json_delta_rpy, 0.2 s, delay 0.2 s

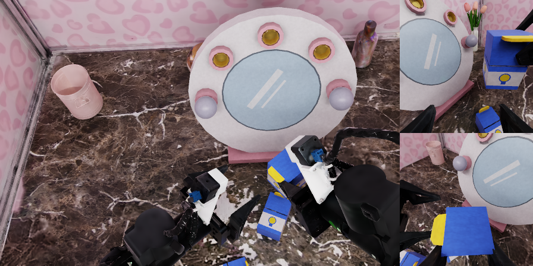R 266 -50 215, 66 55 -51, 65 -76 2, 47. L 269 46 163, 72 -68 -13, -69 -73 -1, 75. Camera 4 1 856, 47 15 -87, 7 -99 -13

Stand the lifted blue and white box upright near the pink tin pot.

{"right": {"position": {"x": 0.1, "y": 0.4, "z": 0.0}, "grip": 0.49}, "left": {"position": {"x": -5.0, "y": -6.1, "z": 1.7}, "rotation": {"roll": -0.7, "pitch": -0.4, "yaw": -1.3}}}
